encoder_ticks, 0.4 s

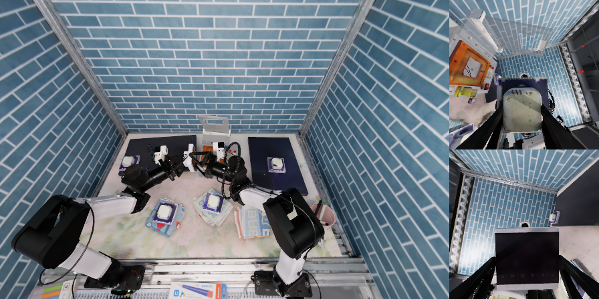R joints 31 105 55 56 -38 81, 375 38 244, 36 93 7, 22 -1 -98, 93. L joints -18 94 37 66 37 -85, 375 75 241, 57 -82 12, -21 -1 98, 52. Camera -30 -91 800, 64 1 -77, 3 -100 1
2399,3246,2671,2680,1615,2964,93,1841,3122,2464,2800,2466,1084,52

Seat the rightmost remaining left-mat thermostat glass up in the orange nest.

2402,3248,2670,2687,1623,2970,94,1841,3122,2464,2800,2466,1084,11
